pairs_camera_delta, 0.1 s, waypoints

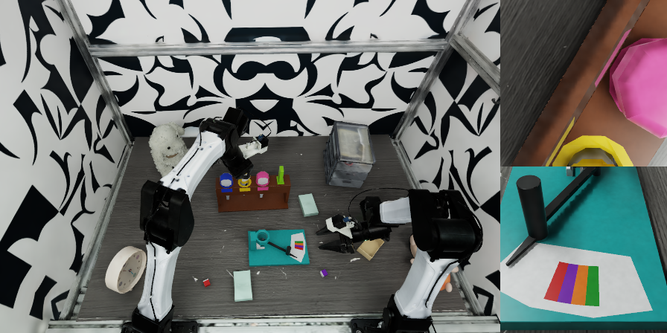R 226 233 903, -91 28 31, -3 -78 63, 45. L -21 18 916, 28 45 85, 55 65 -52, 32. Camera 889, 0 -63 -78

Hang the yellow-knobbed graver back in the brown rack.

R: position x=+0 y=+0 z=+0 rotation rx=-0.1 ry=+0.1 rz=-0.5 grip=+1 | L: position x=+0 y=+4 z=+9 rotation rx=+0.8 ry=+0.5 rz=-0.1 grip=-32
